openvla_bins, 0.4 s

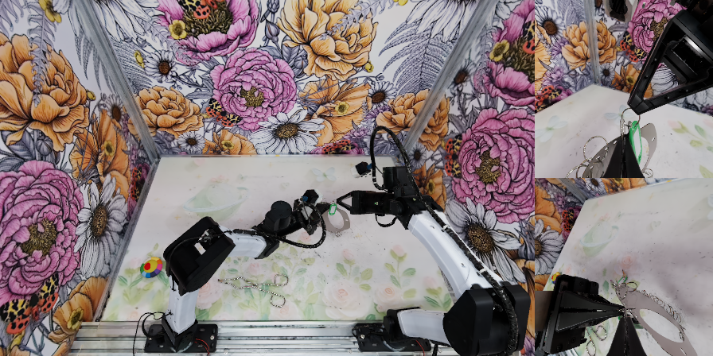R 226 72 806, -66 3 75, 75 5 66, 1. L 184 93 829, 89 -33 32, 46 67 -59, 2. Camera 886, 0 -65 -76

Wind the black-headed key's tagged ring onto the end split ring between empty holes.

129 132 131 119 111 139 0 128 128 128 132 132 123 0
